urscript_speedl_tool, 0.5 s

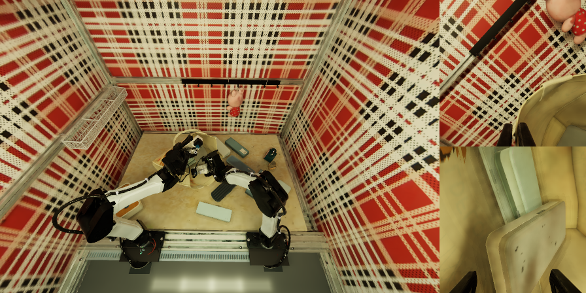R -87 776 506, -52 59 62, -14 -78 61, 62. L -145 557 519, 16 -7 98, 71 71 -6, 5. Camera 895, 1 77 64, 100 -1 0

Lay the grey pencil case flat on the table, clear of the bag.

speedl(in_tool([-0.001, -0.001, 0.000, 0.00, 0.00, 0.00]), a=5) # right
rq_move(76) # right
speedl(in_tool([-0.001, 0.001, 0.000, 0.00, 0.00, 0.00]), a=5) # left
rq_move(255) # left
